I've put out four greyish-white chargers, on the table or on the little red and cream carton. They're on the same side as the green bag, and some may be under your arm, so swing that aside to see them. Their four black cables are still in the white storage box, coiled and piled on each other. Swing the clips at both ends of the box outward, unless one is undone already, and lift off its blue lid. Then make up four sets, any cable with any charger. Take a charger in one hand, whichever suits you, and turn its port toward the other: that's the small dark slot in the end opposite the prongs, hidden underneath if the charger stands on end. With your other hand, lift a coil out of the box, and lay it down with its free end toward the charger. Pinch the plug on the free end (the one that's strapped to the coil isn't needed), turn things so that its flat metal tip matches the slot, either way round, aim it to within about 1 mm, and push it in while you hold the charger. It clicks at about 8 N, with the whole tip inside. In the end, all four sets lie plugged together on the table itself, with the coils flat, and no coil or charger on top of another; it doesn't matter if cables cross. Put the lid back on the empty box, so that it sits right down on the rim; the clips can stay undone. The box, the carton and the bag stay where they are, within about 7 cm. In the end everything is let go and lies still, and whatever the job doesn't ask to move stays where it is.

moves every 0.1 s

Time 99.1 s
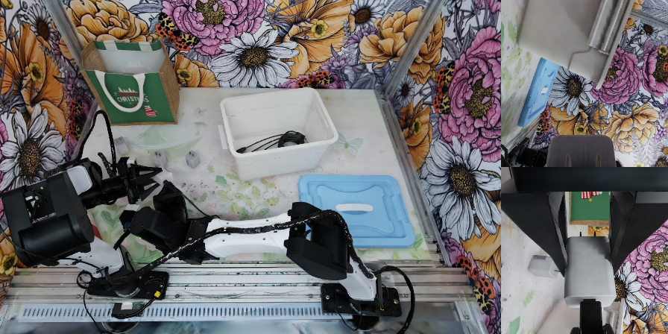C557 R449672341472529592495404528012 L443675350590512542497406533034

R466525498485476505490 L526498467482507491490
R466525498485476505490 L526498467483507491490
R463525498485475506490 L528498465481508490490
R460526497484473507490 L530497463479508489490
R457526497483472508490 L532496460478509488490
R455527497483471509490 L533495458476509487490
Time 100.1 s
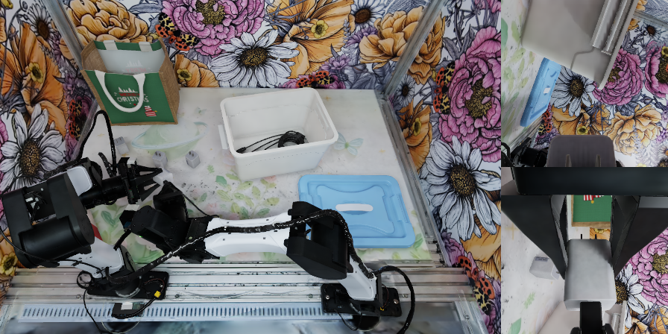C557 R449672342471530591495405529012 L443675350590513542498406534034

R455525496483471509490 L533494459476509486490
R455525496484472509490 L533494459477509485490
R455525496484472509490 L533494459477509485490
R455525496484472509490 L533494459476509485490
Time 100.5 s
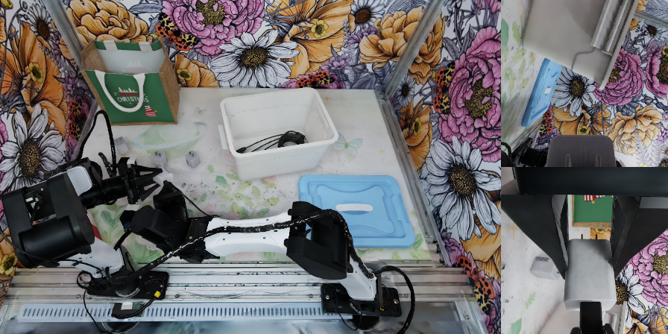C557 R448672342471530591494405530012 L443675350590513542499406534034

R455525496484472510490 L533494459476509485490
R455525496484472510490 L533494459476509485490
R455525496484472510490 L533494459476509485490
R463521497486477508490 L528495466480507487490
R470518499489481506490 L523496472484506490490
R477514500491486505490 L518497479488505492490
R484510500494490503490 L513499485492503495490
R492505501497495502490 L508500491495502497490
R499501501499499500490 L502500498499501499490
L503500497499501499523
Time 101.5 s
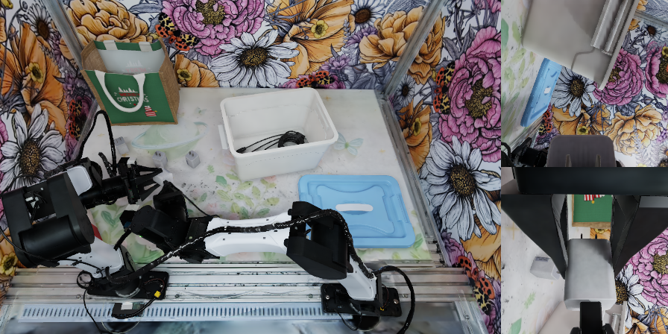C557 R448672342471530591494405529012 L443675350590513541498406534035

R499502501 L503500497499501499523
R499502501 L503501497500501501520
R506508503500501496490 L499502499502499503500
R511513503499502493490 L498503501503499504500
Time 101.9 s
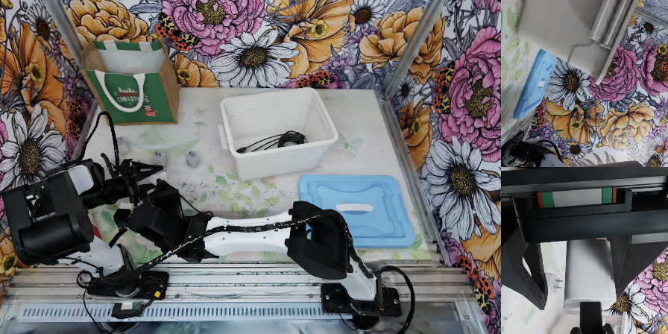C557 R445669341465528589500405530012 L444674349591511540495408538055

R512513503499503492490 L498504501503499504500
R511513502500503492490 L497504501503499504500
R511513502500503493490 L497503501503499504500
R510511502500503494490 L487507512502496505500
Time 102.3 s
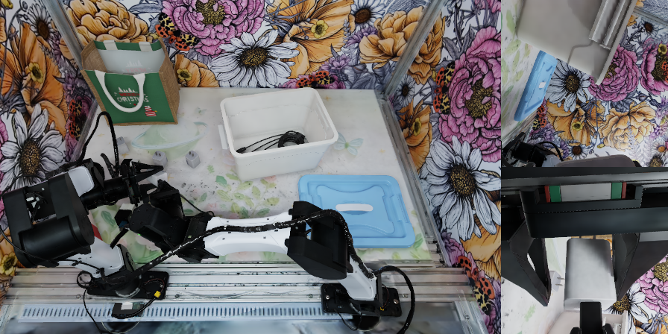C557 R446670341466530589498405531012 L444675349591511540496407536055

R509510502500502495490 L478511521501492506500
R507508502500502496490 L470514530500489506500
R505504502 L476513525499491505500
R502501502 L481513523500494509500
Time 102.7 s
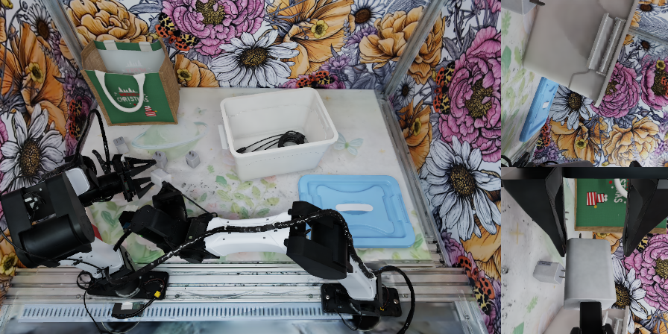C557 R448673341469531590494405531012 L438677355587514548497406533055

L483513522501497514500
R506495499494500506490 L485513521503500519500
R512491497489501512490 L486509520505502524500
R518486495484501516490 L490508516507504526500
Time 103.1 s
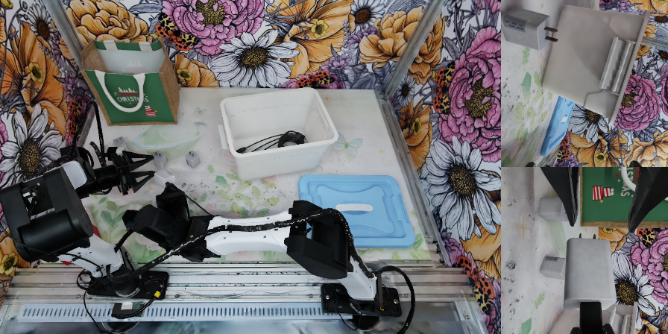C557 R450675342471535589497407535012 L433679361583527549512405530055

R520475493481500521490 L493509512506505527500
R519466491480499525490 L494510511506506527500
R518466490479499526490 L493508511507506528500
R517471489479499525490 L492506512508507529500
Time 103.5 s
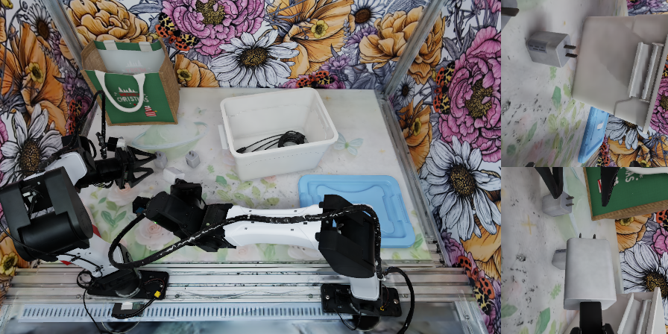C557 R458668342466544583515415551012 L433681364577543546536410525055

R516477488478499523490 L491505512509507529500
R518478488478498523490 L490504513510508529500
R519475488478498523490 L490504513510508529500
R522470489478498524490 L490503514510509529500
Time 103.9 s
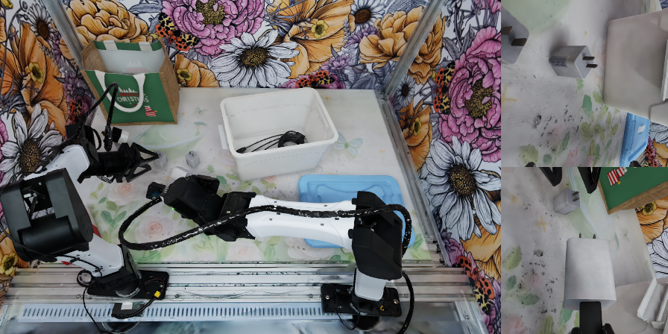C557 R465665341460553575530431565012 L432683366569558544558420515055

R522466489479498525490 L489502514510509529500
R524463489479498525490 L488501515510509529500
R525463489479498524490 L488501515510509529500
R525463489478497524490 L488500515511509529500
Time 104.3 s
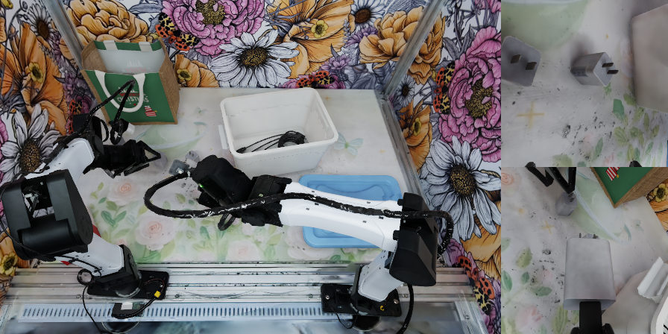C557 R475656342451557566545452575012 L431685369557571542577436503055

R526464488478496524490 L487499515511509530500
R526466486478496524490 L486498517511509530500
R523468484480495523490 L486496518511509528500
R513474483484494518490 L486495517509507522500
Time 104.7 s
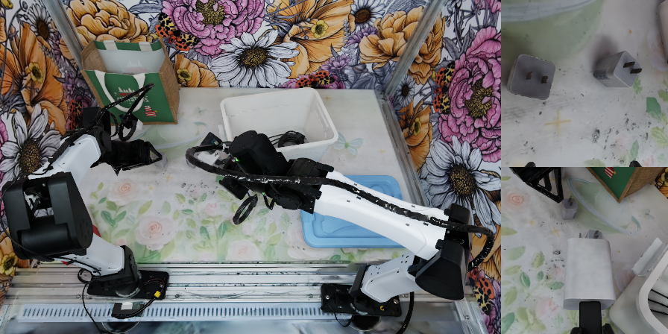C557 R486648343443558558555476580012 L430686371544580541589456491055

R509476483486494516490 L487495516509506520500
R507478485488494515490 L488495515508505518500
R507476486489494515490 L490495515508505517500
R507473487492494515490 L490493516508504515500
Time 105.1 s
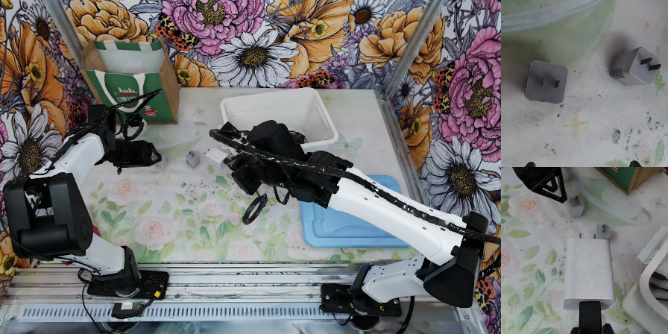C557 R491645342438560551558490581012 L428687372535584541594468485055

R504474486493494514490 L490491517508504513500
R499478486496494511490 L490491518509505516500
R496482487497494509490 L490492520510507520500
R495484488499494507490 L491493519509507519500
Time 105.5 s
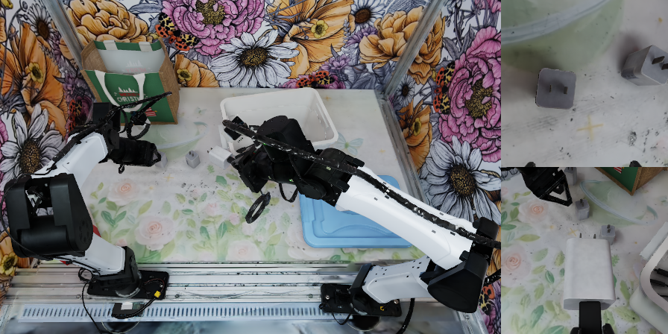C557 R492644342435559548558497581012 L428688373528587542596480479055

R495483489500494507490 L489492521510507520500
R495483490500494507490 L487492522510507522500
R495482490501494507490 L489492521510506520500
R496483492501495506490 L490492519508504515500
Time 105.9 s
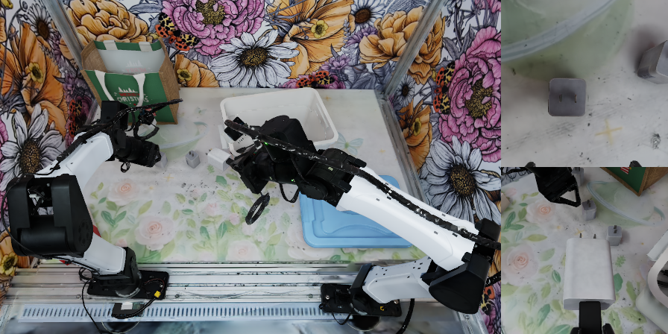C557 R492642340433558546556499583012 L427688375517588544595496471055

R497486495501497505490 L490491517507502510500
R497491498501498503490 L491491515506500507500
R497494501 L493491514505500505500
R498494502 L494491514505500504500
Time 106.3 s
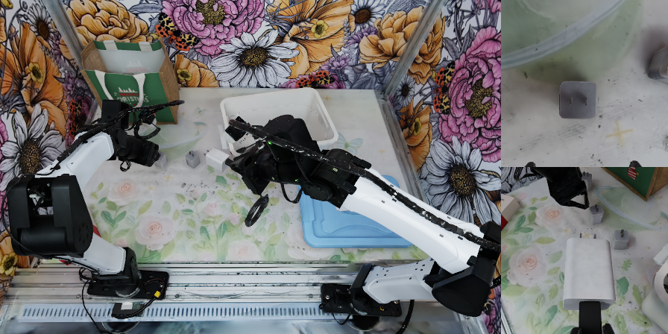C557 R492641338430557544554501584012 L425687376513588546595501470055

R498495502 L496493512504500503500
R498495503 L498497508503500502500
R499496502 L499502503
R499497502 L500502501
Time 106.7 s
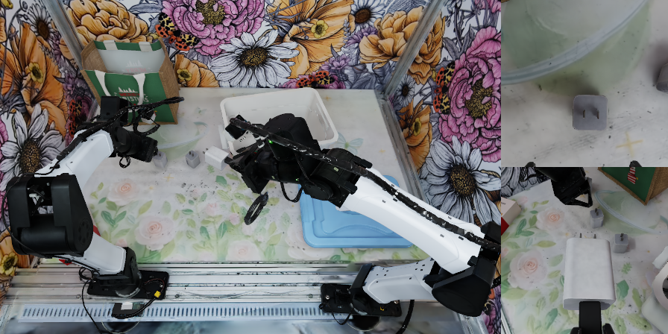C557 R491639339429555544554501584012 L424685379511586549595505470055

L501502499
L501502499
R500502501 L501501498
R500502501 L501502498
R500502501 L501502498
R500502501 L501501499
R500502501 L501501499
R500502501 L501501499
R500503500 L501501499
R500502500 L500501499
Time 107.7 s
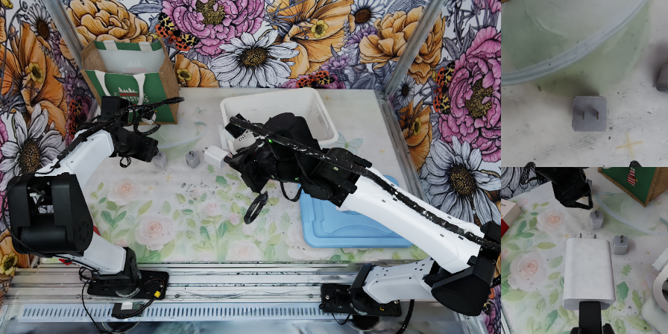C557 R491639339429555544554501584012 L424685379511586549595505470055

L500501499
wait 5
R515501504500505500490
R530501508500510500490
R543502511500514500490
R550502509500516500490
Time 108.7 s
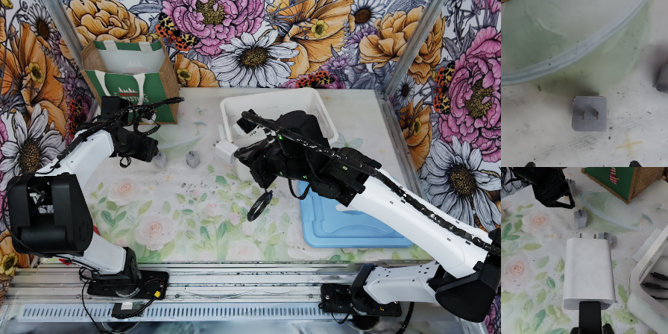C557 R498638343433554551561500579012 L424685379511586549595505470055

R551503507499516500490
R549506507498515499490
R549510507497515498490
R549511507497516498490
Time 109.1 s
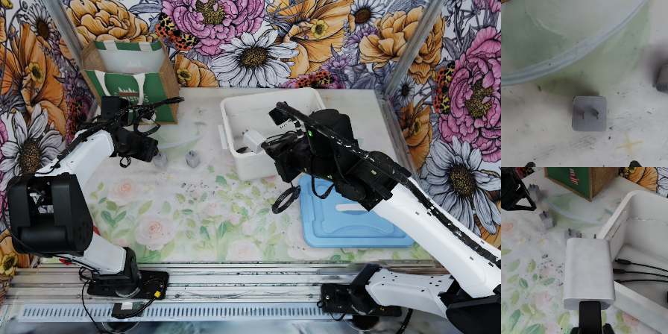C557 R513636347442552562573500568012 L424685379511586549595505470055

R548512506497516498490
R548511506497515499490
R548510507497515499490
R547511507497515499490
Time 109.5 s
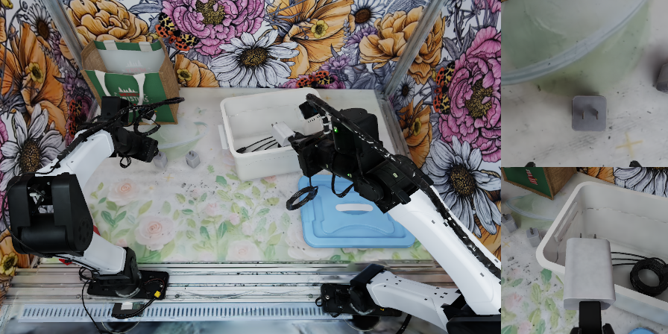C557 R529636352454552572584500554012 L424685379511587549595505470055

R545511507497514499490
R544512507496513499490
R543512508496513499490
R541512508497512499490
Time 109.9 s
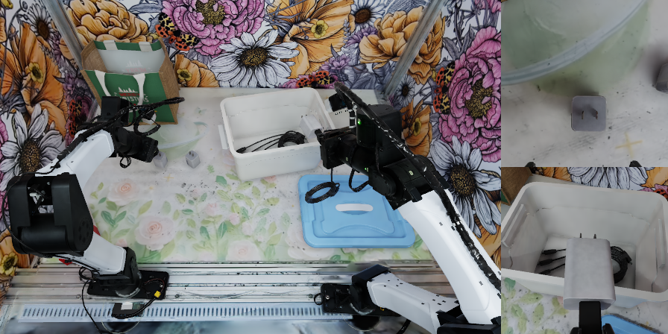C557 R545637357469553579593500537012 L424685379511587549595505470055

R539512508497510499490
R538511508498510500490
R537510509498510500490
R536511511498509500490
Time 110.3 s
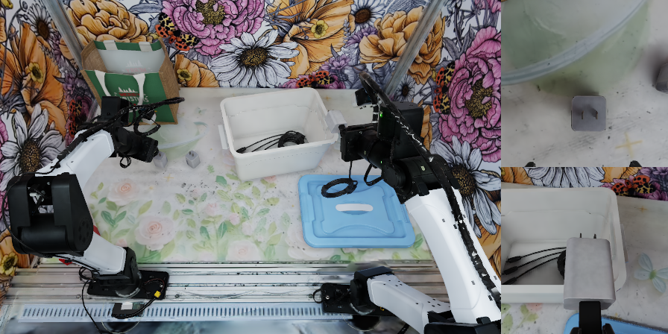C557 R559637362482554582598501521012 L424685379511587549595505470055

R535510513498509500490
R536510516498509500490
R535507516499509500490
R535502517501509500490
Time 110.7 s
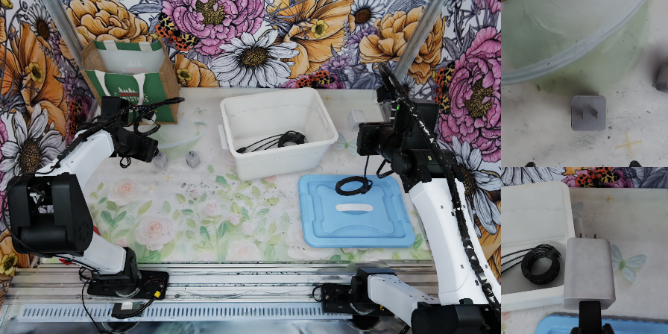C557 R573641366494557582600501507012 L424686379511587549595505470055

R535499519502510500490
R534496521503511500490
R532494522504510500490
R531496525504509499490
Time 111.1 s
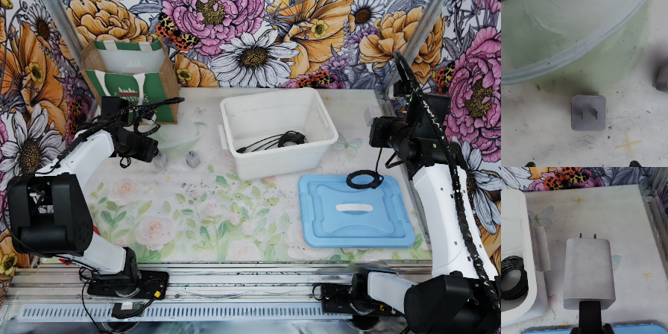C557 R585643373504558581600501495012 L424686379511587549595505470055

R531498529504508500490
R526498527504506500490
R523501531504504500490
R519501534504502499490
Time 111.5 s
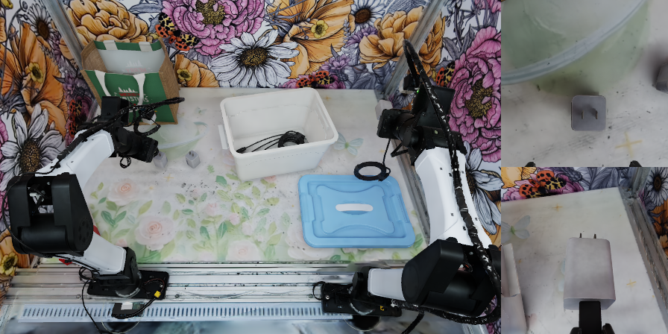C557 R594646381510558581599501487012 L424686379511587549595505470055

R515500534504501499490
R514502536504500499490
R513504537504499499490
R512502535505499499490
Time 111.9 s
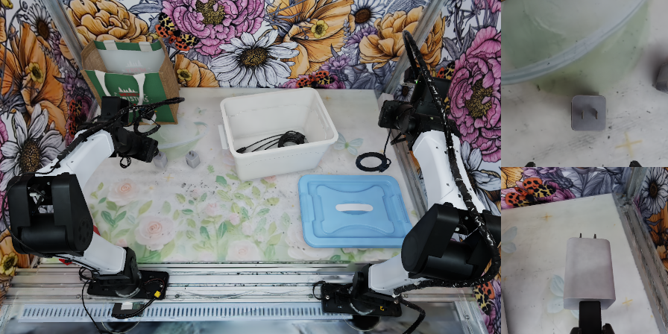C557 R599650393512558580599501485012 L424686379511587549595505470055

R510507535504499499490
R508511535504498500490
R506508531504498500490
R504513531504498500490
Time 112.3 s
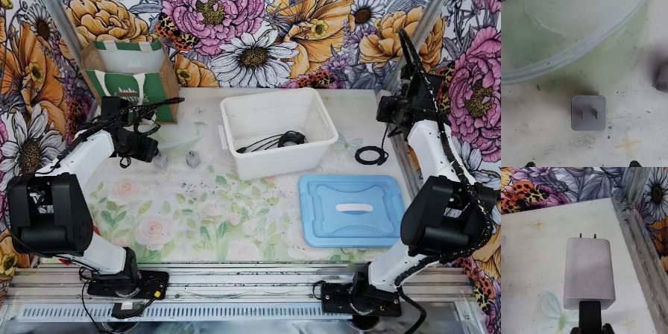C557 R602657402512559580599501485012 L424686379511587549595505470055

R503516531504498499490
R502512527505498499490
R501515529504498499490
R501515531504498500490
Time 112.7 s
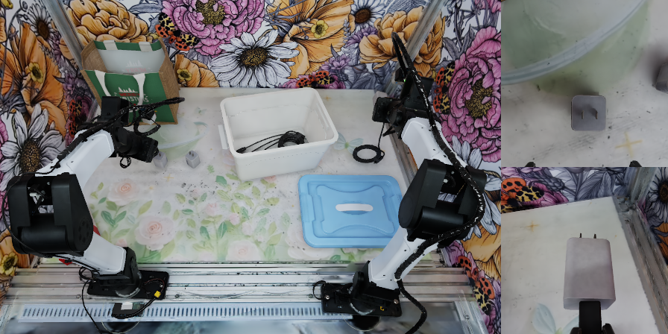C557 R604664410512558580599501485012 L424686379511587549595505470055

R500511529505498499490
R500515531504499500490
R499518532503499500490
R498514530503498500490
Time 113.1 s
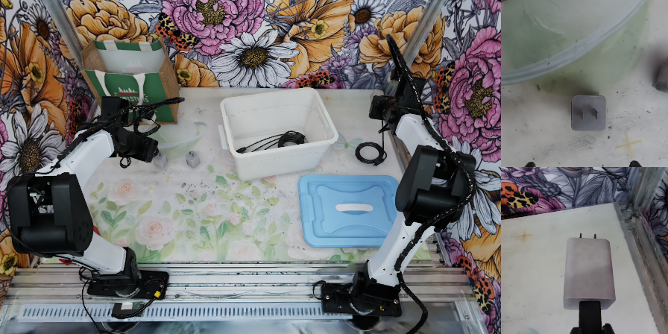C557 R606671419512557581599500485012 L424686379511587549595505470055

R497518531
R497522531
R496518528
R495523527
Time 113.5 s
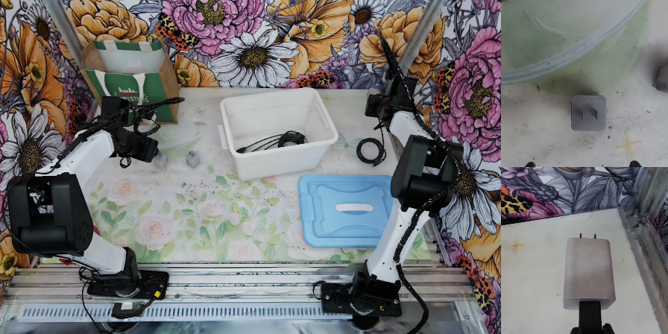C557 R607678428512556582599500485012 L424686379511587549595505470055

R495527527
R496522525
R496526526
R495528526
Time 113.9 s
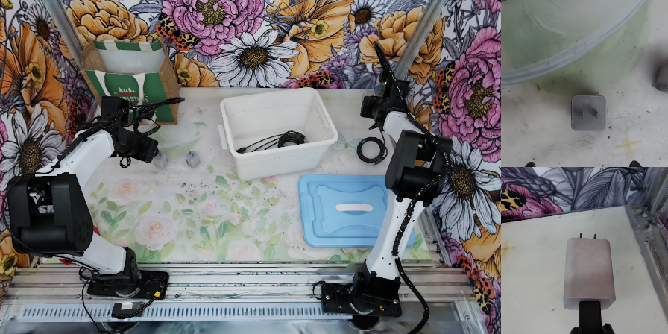C557 R608687436511556582599500486012 L424686379511587549595505470055

R495521522
R493525520
R493527517
R494524517
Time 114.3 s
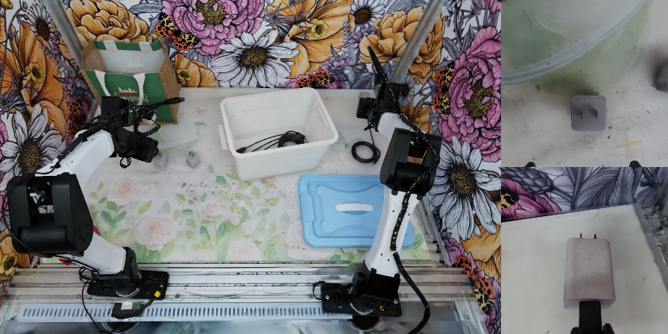C557 R608694442511556582599500487012 L424686379511587549595505470055

R494524513
R494521510500499501490
R494517509
R494514508
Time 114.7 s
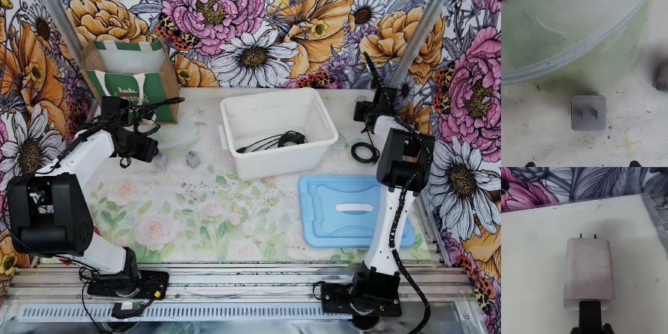C557 R608701444511556582599500487012 L424686379511587549595505470055

R494510506
R493509504
R493510504
R493511504
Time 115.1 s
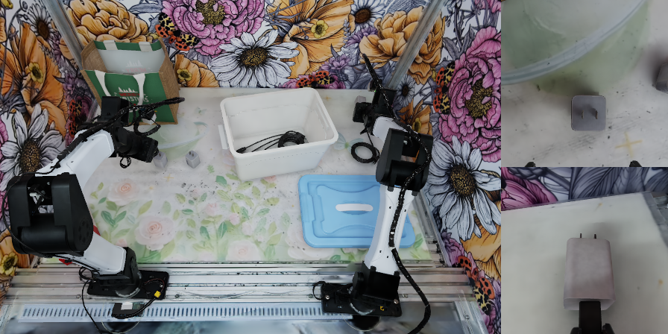C557 R608703445511556582599500487012 L424686379511587549595505470055

R493514503
R493516503
R493513502
R493511502
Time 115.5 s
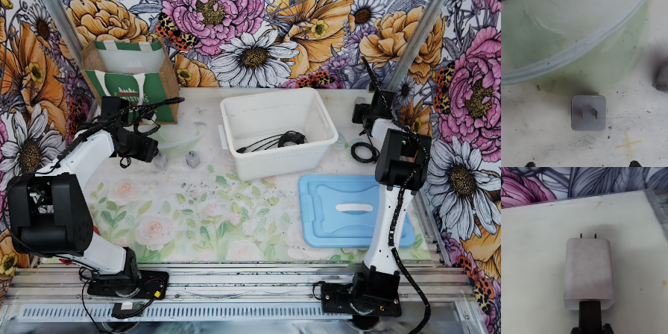C557 R608704446511555583599500487012 L424686379511587549595505470055

R492510501
R493510500
R492510500
R492510500
R493510500
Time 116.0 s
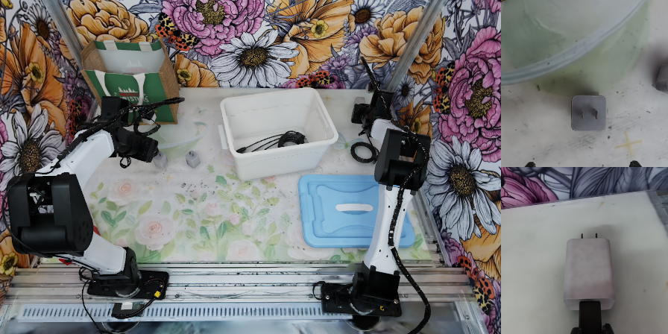C557 R608705446511554583599500487012 L424686379511587549595505470055

R495509499
R497508498
R498507497
R498508497
R498508497
R498507497
R498507497
R499507497
R499507497
R499507497
R499507497
R499507497
R499507497
R499506497
R499506497
R499506497
R499506497
R499506497
R499506497
R499505498499499500519
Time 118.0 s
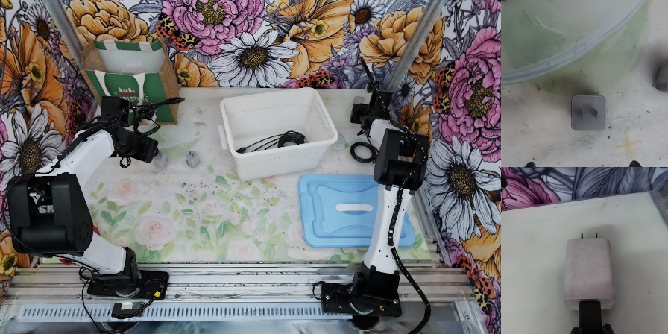C557 R607705446511554583599501487013 L424686379511587549595505470055

R499504498499499500519
R499503498499499500515
R502490503
R504468503506500499500
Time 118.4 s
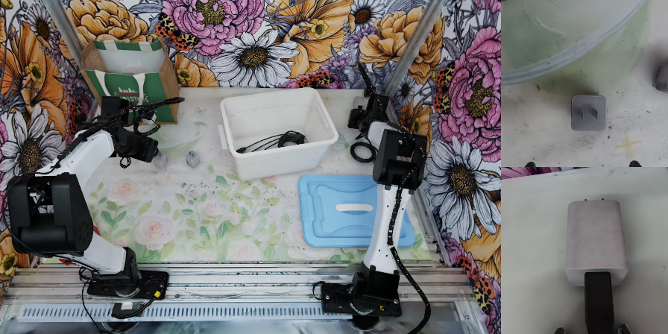C557 R606711444509559580599501487029 L424686379511587549595505470055

R503456499505500499500
R501445495505500499500
R500434493506500498500
R489418490505498498500
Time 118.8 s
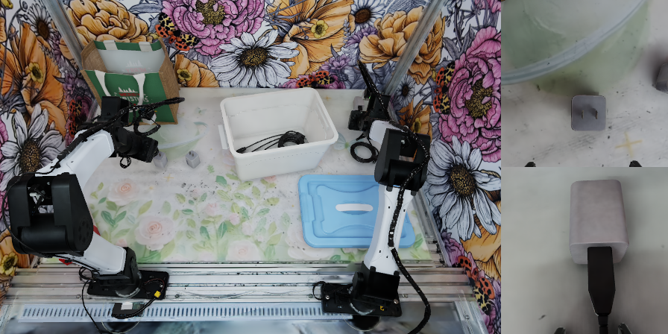C557 R604710439508564576599502488029 L424686379511587549595505470055

R491420498508498498500
R495427504510498497500
R489425500508497498500
R479420491504495499500
